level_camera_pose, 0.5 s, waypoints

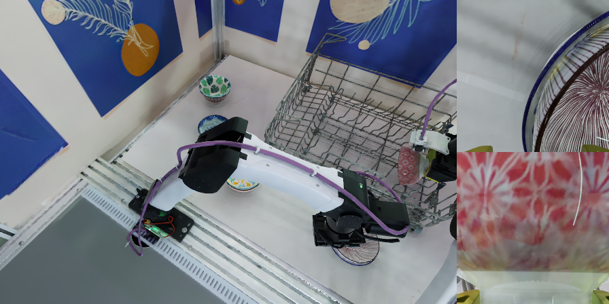R 542 575 352, -6 99 13, 46 -9 89, 45. L 258 633 177, 22 98 1, 97 -21 -7, 38. Camera 707, -1 82 58, 100 1 0
R635644338494599513546491589045 L564658294522598501597479493038

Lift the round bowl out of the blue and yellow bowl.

R635646338493599512547493588061 L565658294522598501597478494000
